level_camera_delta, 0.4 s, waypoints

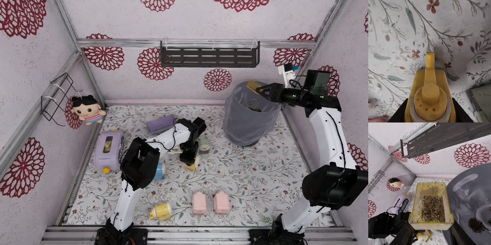R 309 500 585, -70 32 63, 67 59 45, 47. L 30 820 458, 9 100 -2, 26 -1 96, 47. Camera 879, 0 76 65, 100 0 0

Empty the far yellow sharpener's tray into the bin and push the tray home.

R518493518498501502495 L500511501498499501489
